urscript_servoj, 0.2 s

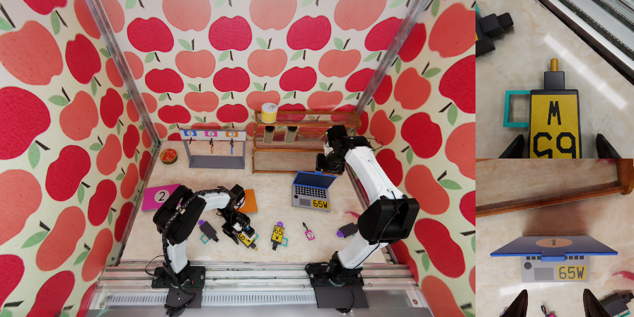R joints 2 97 95 -71 4 13, 372 -301 206, 30 -6 -95, -20 -98 0, 52. L joints -38 106 56 -45 35 98, 156 55 18, -41 -41 -81, -70 71 0, 65. Camera -131 77 889, 64 0 -77, -1 -100 0
servoj([0.0321, 1.6987, 1.6638, -1.2436, 0.0635, 0.2203]) # right
rq_move(116) # right
servoj([-0.6644, 1.8431, 0.9699, -0.7823, 0.6124, 1.7171]) # left
rq_move(81) # left

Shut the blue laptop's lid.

servoj([0.0287, 1.7203, 1.6558, -1.2217, 0.0613, 0.2149]) # right
rq_move(118) # right
servoj([-0.6644, 1.8446, 0.9699, -0.7823, 0.6124, 1.7171]) # left
rq_move(79) # left
